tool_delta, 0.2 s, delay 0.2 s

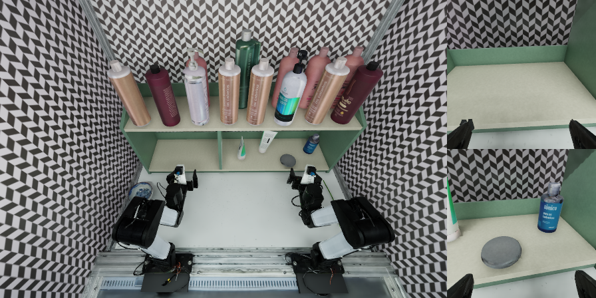R 373 764 474, 18 12 98, 98 -3 -18, 94. L -197 770 481, 3 14 99, 100 2 -4, 94. Camera 899, -1 78 63, 100 1 0

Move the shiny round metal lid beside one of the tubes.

R491490510505482498500 L517566509496507498492
